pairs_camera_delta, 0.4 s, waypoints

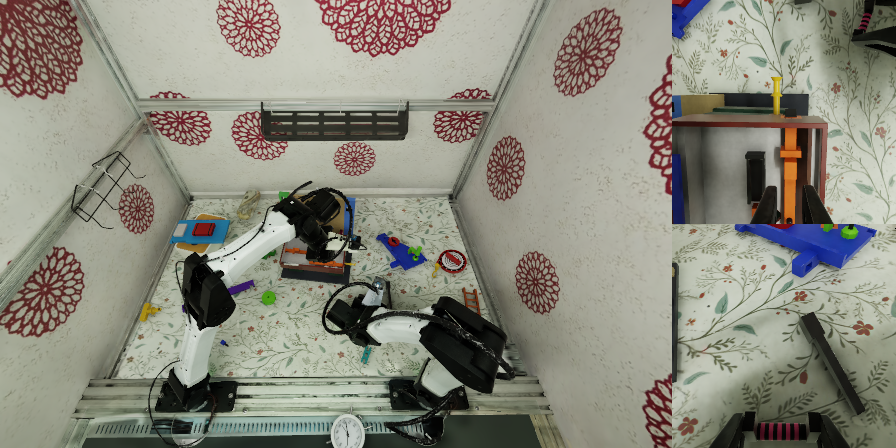R 115 239 880, 30 -20 93, 91 34 -22, 40. L -17 94 842, 34 51 79, -12 86 -50, 15. Camera 879, 0 -64 -77

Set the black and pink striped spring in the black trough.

R: position x=-4 y=-29 z=+24 rotation rx=+13.4 ry=+3.8 rz=-7.6 grip=-2 | L: grip=-1
